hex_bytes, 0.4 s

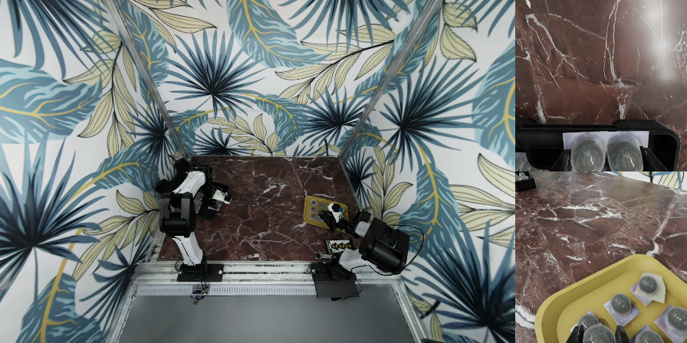R 366 833 367, -66 39 65, 71 2 71, 23. L -206 816 418, 24 97 -10, -28 -3 -96, 50. Camera 900, 1 78 62, 100 -2 0

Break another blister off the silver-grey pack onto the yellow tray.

73E98368466779286FCAA5C78A87F084C8096F37F5
